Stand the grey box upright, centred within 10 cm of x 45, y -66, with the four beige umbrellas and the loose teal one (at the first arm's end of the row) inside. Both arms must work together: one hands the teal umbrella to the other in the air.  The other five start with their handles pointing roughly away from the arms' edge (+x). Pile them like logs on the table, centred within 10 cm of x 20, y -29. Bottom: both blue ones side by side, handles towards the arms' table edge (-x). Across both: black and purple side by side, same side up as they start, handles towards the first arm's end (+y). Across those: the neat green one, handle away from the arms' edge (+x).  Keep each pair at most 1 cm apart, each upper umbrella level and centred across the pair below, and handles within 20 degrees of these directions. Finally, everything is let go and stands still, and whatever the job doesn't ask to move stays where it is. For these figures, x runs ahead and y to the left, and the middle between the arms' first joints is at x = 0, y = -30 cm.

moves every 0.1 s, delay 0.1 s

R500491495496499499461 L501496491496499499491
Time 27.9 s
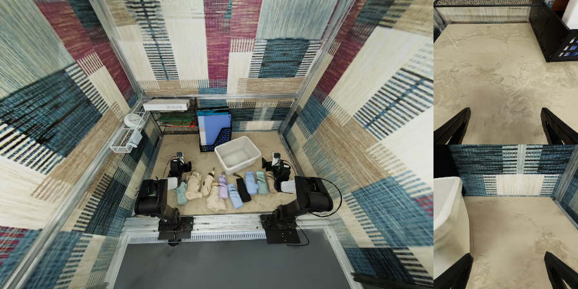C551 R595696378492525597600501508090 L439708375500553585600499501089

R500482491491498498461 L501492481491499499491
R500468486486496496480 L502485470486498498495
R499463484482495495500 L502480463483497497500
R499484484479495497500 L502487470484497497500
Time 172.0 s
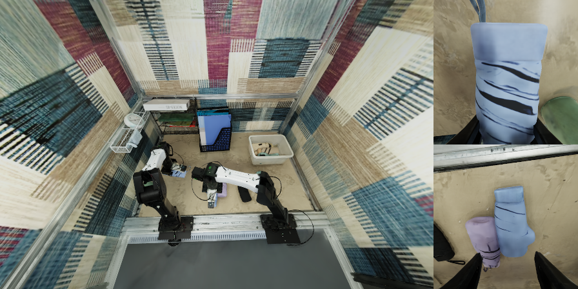C551 R497697316501600499400501509066 L423702350500600498485498401048

R512481513502520503500
R509483509502515503500
R506485505502533503500
R504485504501553504500
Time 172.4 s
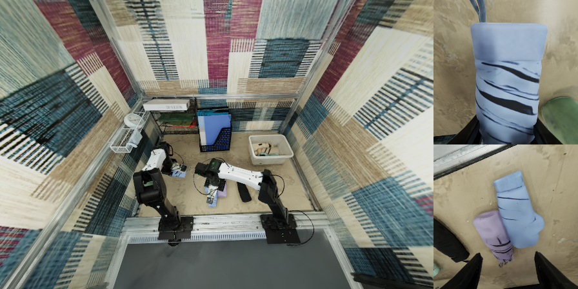C551 R500695320501600499404501529066 L423702350500600498485498401048

R503485503501570504500
R502485503501579504500
R502485503501584504500
R501485503502586505500
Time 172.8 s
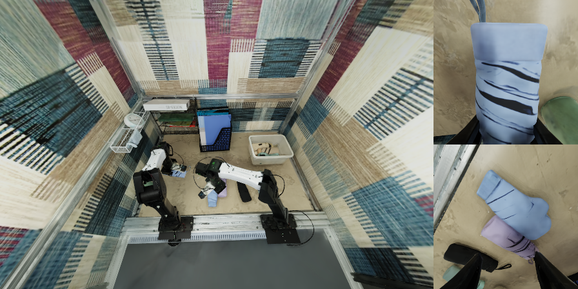C551 R500696320502600499439502579066 L423702350500600498485498401048

R501485503502587505500
R500484504502587505500
R498484504502587505500
R498484504502588505500
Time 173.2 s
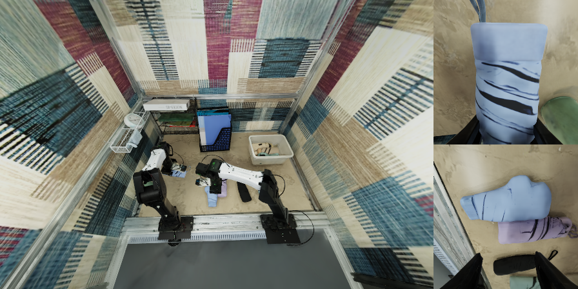C551 R501696320503600499516501599066 L423702350500600498485498401048

R497484505502588506500
R497484505503588506500
R501486509503568506500
R505488514503549505500
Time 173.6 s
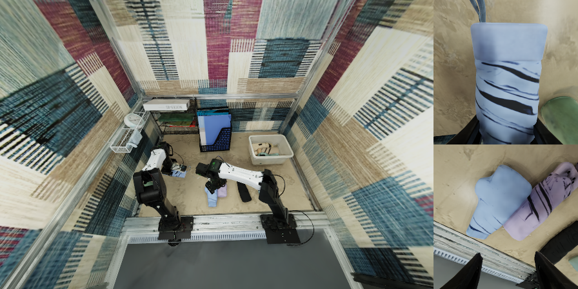C551 R501696320504600498582498557066 L423702350500600498485498401048

R509490519503534505500
R509490522503526505500
R508490520503521505500
R505489517504516506500
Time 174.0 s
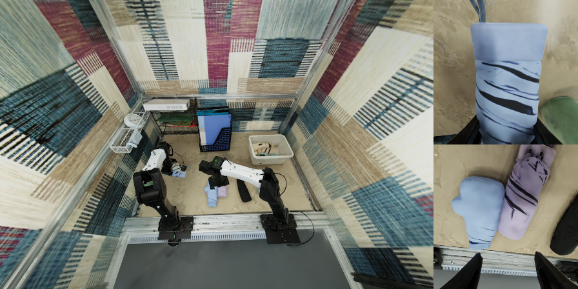C551 R506698324506600496597495524066 L423702350500600498485498401048

R503489514504513506500
R502488512505510506500
R501488513505509507500
R500487512505508506500
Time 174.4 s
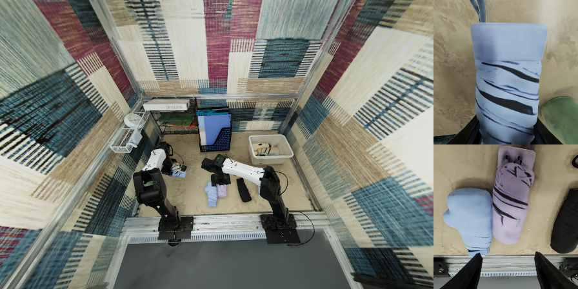C551 R508699327507600495599494512066 L423702350500600498485498401048

R500487513505508506500
R500487513505508506500
R499487511505506506500
R498487509505504506500
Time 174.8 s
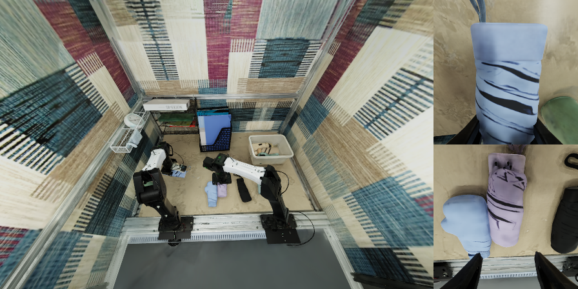C551 R510699328507600495600493505066 L423702350500600498485498401048

R496486508505502506500
R496485507505502506500
R496485507505501506500
R496485507505501506500
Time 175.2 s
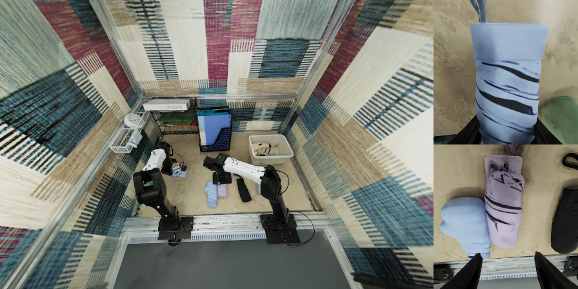C551 R510699329507600495600494503066 L423702350500600498485498401048

R497487506504501505500
R498492505503501503500
R499498503
R499502502
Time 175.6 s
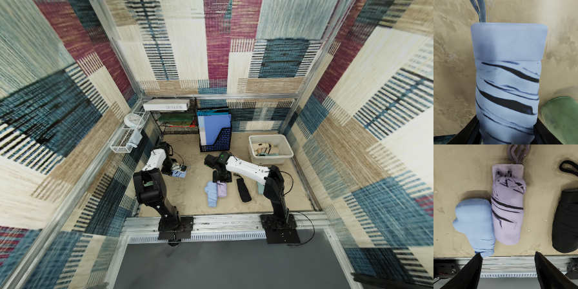C551 R509696330501600498600499502066 L423702350500600498485498401048

R500502502
R500502501
hold
hold
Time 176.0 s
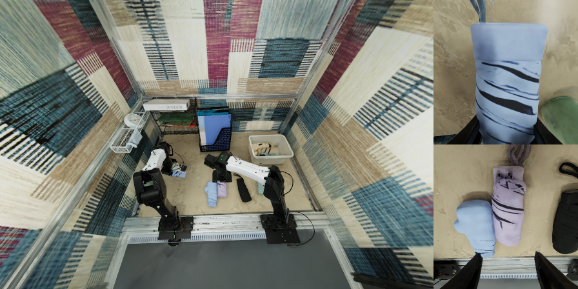C551 R509696331501600499600499502066 L423702350500600498485498401048

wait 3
R500508505500500500506
R501515509500501500506
R502524512
R502532512
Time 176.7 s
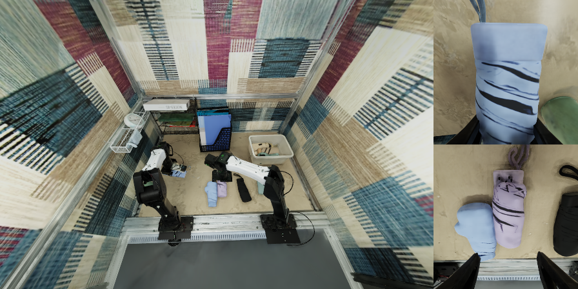C551 R509697332500600500600500500071 L423702350500600498485498401048

R500536508
R498539504
R497538502
R496534502
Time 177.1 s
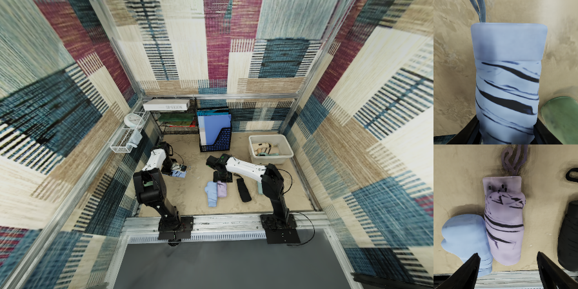C551 R511706334502600499600498499072 L423702350500600498485498401048

R495530503
R496526502
R497522502
R499520501
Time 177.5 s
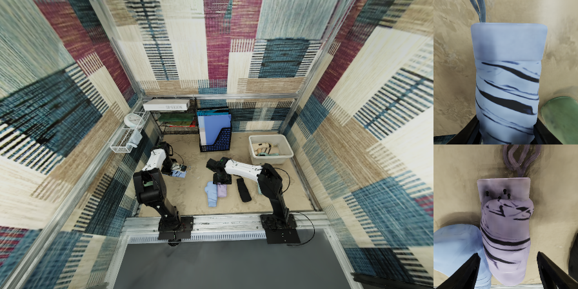C551 R510713334501600499600499499072 L423702350500600498485498401048

R500518500
R501518499
R501518499
R501519499
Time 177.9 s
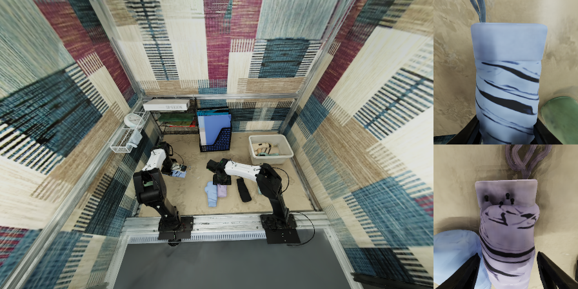C551 R510716335500600500600500499072 L423702350500600498485498401048

R502516499
R502513499
R502510499
R502510499
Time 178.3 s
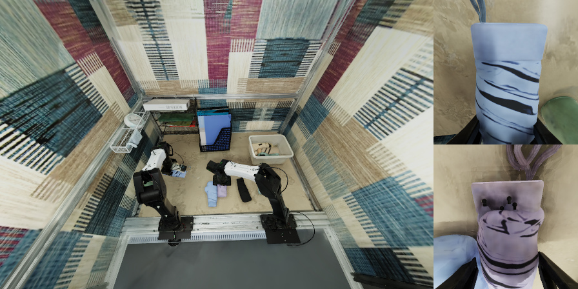C551 R509718335499600500600501499072 L423702350500600498485498401048

R503509498
R503509498498499498500
R503508498
R502505499
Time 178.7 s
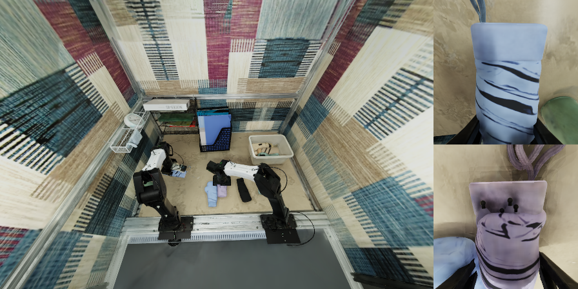C551 R510720335500600500600500500072 L423702350500600498485498401048

R501502499
hold
hold
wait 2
R499499500500500500463
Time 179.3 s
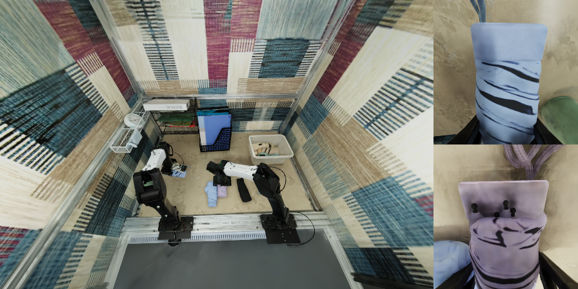C551 R510721335501600499600499500072 L423702350500600498485498401048

R499499499500500500463
R500499500500500500481
R500499500500500500489
R500499500500500500489
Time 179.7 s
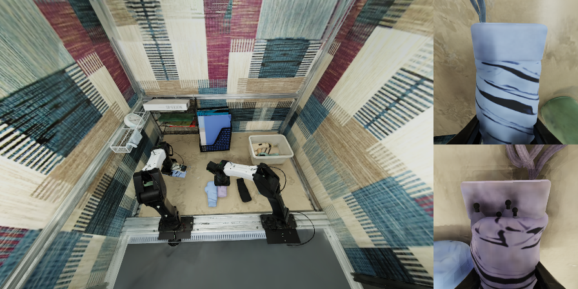C551 R510721335501600499600499500047 L423702350500600498485498401048

R500499500500500500489
R500492500 L511500496500505500490
R500484500 L523501492500510500490
R500473500 L535501487500515500490
R500463500 L543499485501519500490
R498461501 L537496488503517500490
R506460500501498502490 L535496489503516500490
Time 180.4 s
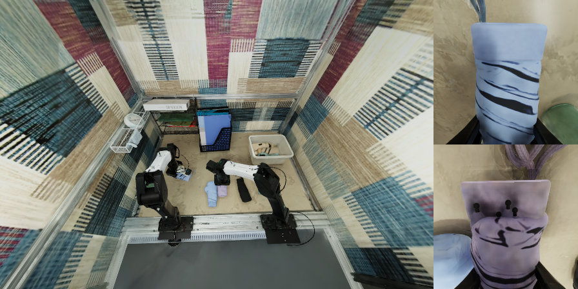C551 R510717334503600498600497500047 L434704347500600496471496404048

R514458498501496502490 L537498488503517500490
R518457498502495503490 L536499488502516500490
R527461498502492504490 L538499487502517500490
R537469495502488503490 L537499487502517500490
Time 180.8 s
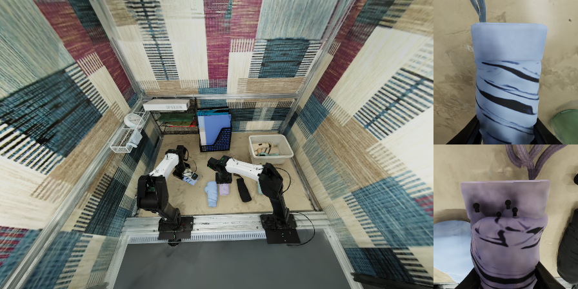C551 R514710334503600498600497503047 L446704343500600497454497411048

R542477494501487501490 L536499487502516500490
R542481495501485502490 L535499487502516500490
R540483496502484503490 L534499488502515500490
R542485496502483504490 L534500487502515500490
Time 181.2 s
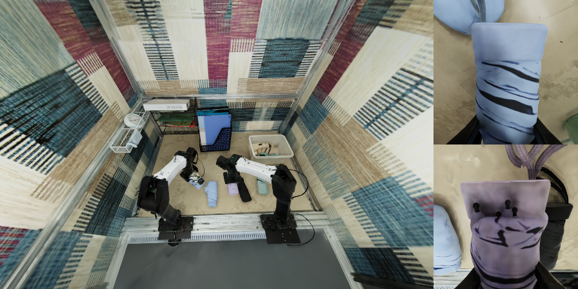C551 R528705332504600496599496514047 L459704340499600497438497421048

R528486498503486504490 L524500490502511500490
R527487500503486505490 L524500490502510500490
R529488499503485504490 L526501490502511500490
R538489496503483504490 L532502488502513500490
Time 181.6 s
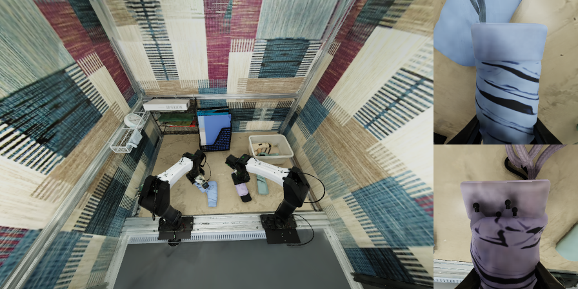C551 R540704331504600496597497526047 L468704337499600497427497432048

R529488498503487504490 L526502490502510500490
R528488499503486504490 L526503492501510500490
R530489499503484503490 L528504492501511501490
R539491495502483503490 L534505491501513501490
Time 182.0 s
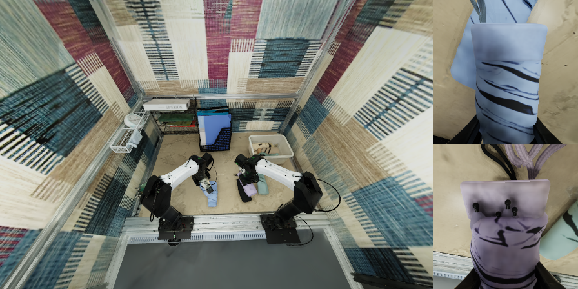C551 R551703330503600497593499537047 L477704333499600498418498443048

R531490496502486503490 L529501495502510499490
R530490496502485502490 L529499498502510498490
R532492495502483502490 L531499497502511498490
R540493493502482501490 L538501494502514499490
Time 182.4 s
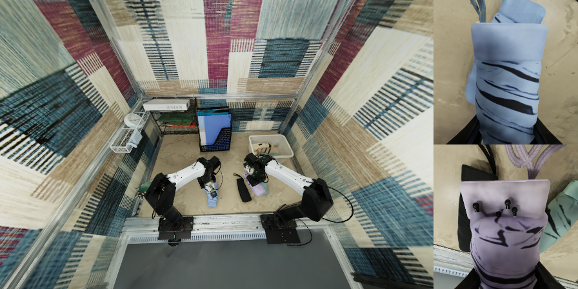C551 R562702330502600497588500547047 L486706329498600498411497454048

R532492494502485501490 L532501494502512499490
R530491494502484501490 L533502494502512499490
R533493494501483501490 L536503494502514499490
R533494494501484501490 L536503495502514499490
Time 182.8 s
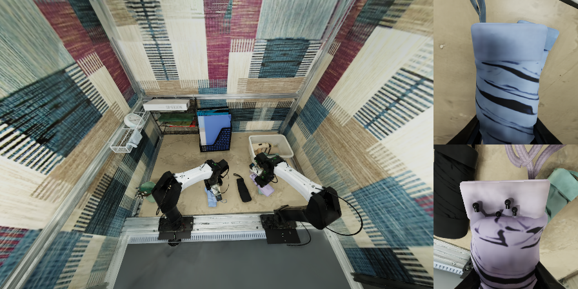C551 R574701329502600499582499557047 L496707326497600498406497466048

R527494493501485501490 L534510493501515499490
R518494494501486501490 L527513495501512499490
R511495495501489501490 L521512497501510498490
R506496496501493501490 L514514500502506498490
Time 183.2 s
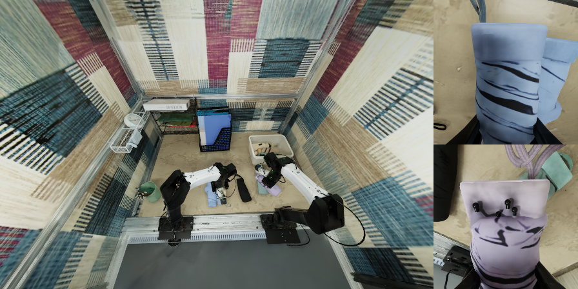C551 R583700328502600498576500565047 L505711324496600498402496479048

R502496497501495501490 L510513501502505497490
R500496497501497501490 L506515500502503498490
R500496497 L502518498500503500490
R500496497 L501514497
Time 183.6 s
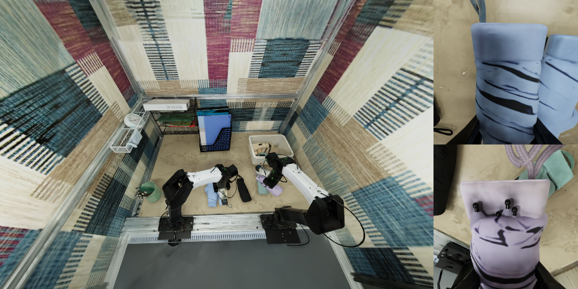C551 R584700328502600498573500568047 L508714324499600500402499481048

R500496497 L500512497
R500496498 L499511497
R499498498 L497513496
L497512497
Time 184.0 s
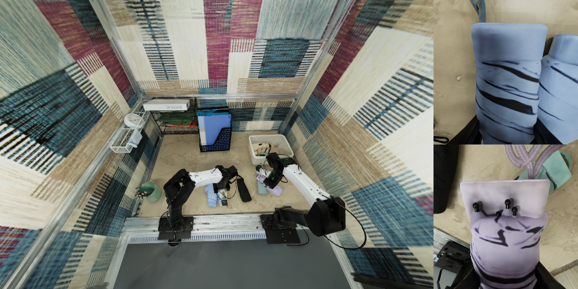C551 R584699327502600499573499569047 L508717324499600500402498482048

L497510497
L498509498
L498507497
L498506497
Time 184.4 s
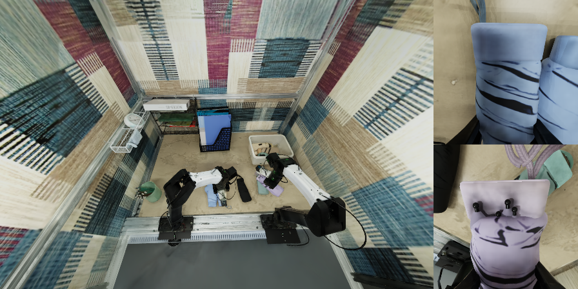C551 R584699327501600499573500569047 L508719324499600500402499483048

L498505497
L498505497
L498505497
L498504497
L498503497
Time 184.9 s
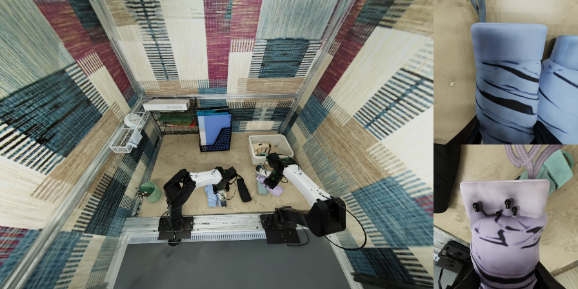C551 R584699327501600499573500569047 L507719324499600500401499483048

L499502498
L499501499
hold
hold
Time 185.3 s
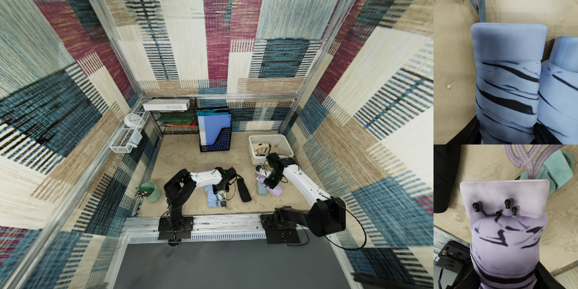C551 R584699327501600499573500569047 L507720323499600500401499484048

hold
L499500499500500500514
L499500499500500500513
L499500499500500500509
hold
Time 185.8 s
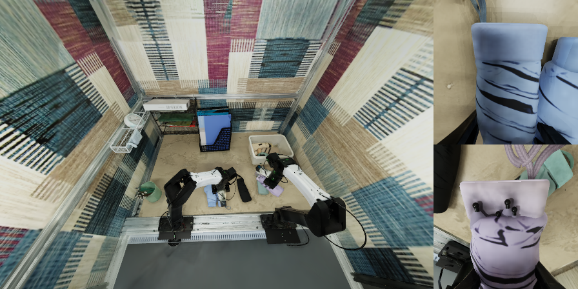C551 R584699327501600499573500569047 L507720324499600500401499484060

hold
hold
L500497500499500509500
L500494500499500517500
L501492501498500524500
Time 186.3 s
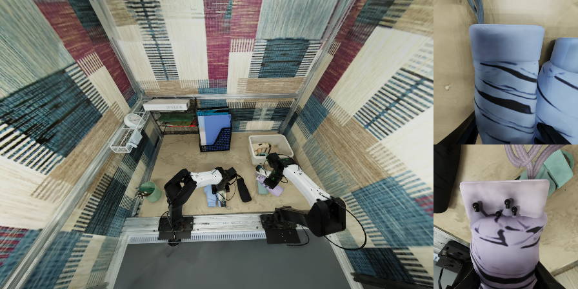C551 R584699327501600499573500569047 L507720323495600499401495484060

L499490500498499527500
L495489499498498529500
L492487498498498530500
L484488497499498526500
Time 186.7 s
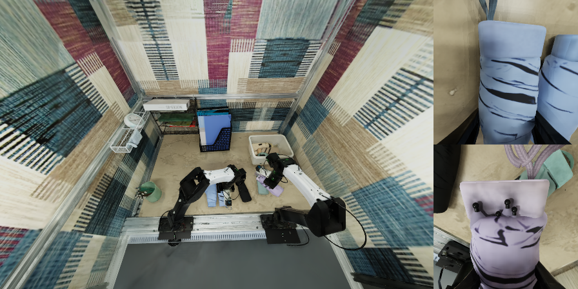C551 R584699327501600499573500569047 L510719324472596497405472486060

L477489496499498521500
L471490495499498515500
L471491497500499510500
L477494497500499507500
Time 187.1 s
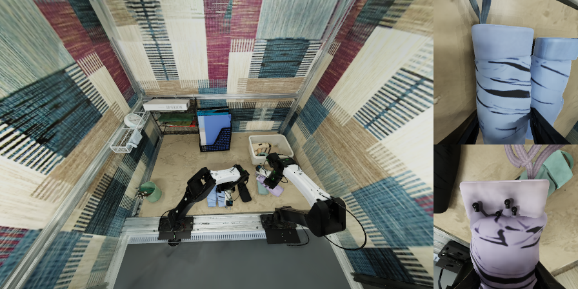C551 R584699327501600499573500569047 L506718323457590495411456486060

L483493498500499505500
L491490502
L493489502
L497482503503499499500
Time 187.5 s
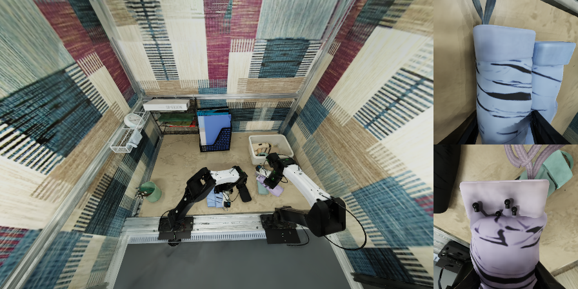C551 R584699327501600499573500569047 L503718321453588494413453487060

L501476503505499496500
L505467504507499490500
L508460504508499486500
L507459503506499481500
L507463502504499478500
